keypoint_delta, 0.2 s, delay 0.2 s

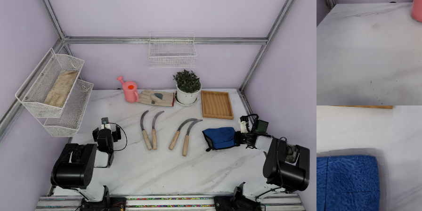R 458 853 475, -5 79 61, 100 5 1, 9. L -279 810 492, -25 37 89, 97 11 23, 93. Camera 887, 1 78 63, 100 -1 0

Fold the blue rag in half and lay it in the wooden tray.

R500403510514490512497488512 L500500500
